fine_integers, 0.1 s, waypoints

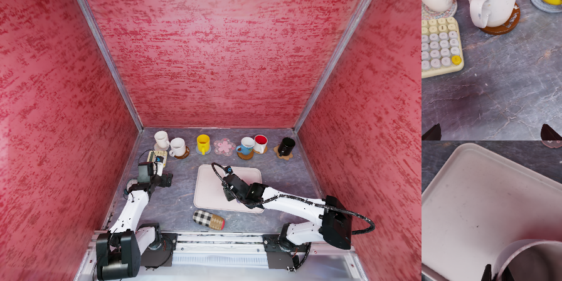R 224 -47 127, 58 26 -77, 42 -91 1, 10. L 295 301 111, 68 -13 -72, -18 -98 0, 92. Camera -149 37 928, 64 1 -76, 1 -100 0
22395,-4711,12710,-27695,-6172,-9938,1046,29494,30075,11079,28369,-2608,11442,9151

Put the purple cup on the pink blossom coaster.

26715,-3487,12500,-27658,-6208,-9910,69,29522,30078,11023,28364,-2598,11432,9221
